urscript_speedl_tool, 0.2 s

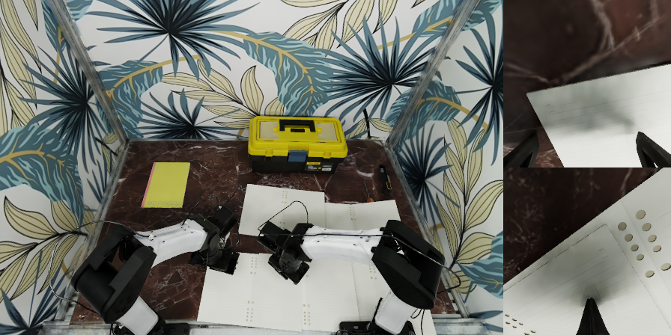R 111 879 287, -5 100 2, 75 5 -65, 0. L -95 879 306, 10 99 -2, 96 -10 -26, 95. Camera 897, 1 78 62, 100 -1 0

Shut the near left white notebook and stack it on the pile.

speedl(in_tool([0.000, 0.000, 0.000, 0.00, 0.00, 0.00]), a=5) # right
rq_move(255) # right
speedl(in_tool([0.030, 0.057, -0.007, -0.23, 0.09, 0.05]), a=5) # left
rq_move(0) # left
